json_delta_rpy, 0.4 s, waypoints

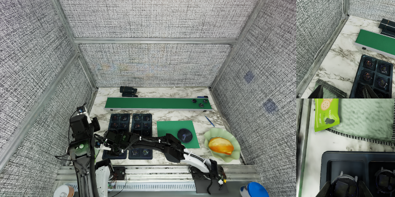R 124 315 45, -1 57 -82, 100 2 0, 36. L 220 393 267, 78 32 -54, 38 -93 0, 52. Camera -131 69 885, 64 -1 -77, -1 -100 1

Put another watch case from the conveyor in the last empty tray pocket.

{"right": {"position": {"x": 1.2, "y": 3.9, "z": -19.3}, "rotation": {"roll": -0.1, "pitch": 0.0, "yaw": -0.1}, "grip": 0.27}, "left": {"position": {"x": 0.1, "y": 0.1, "z": -0.2}, "rotation": {"roll": 0.0, "pitch": 0.0, "yaw": 0.1}}}
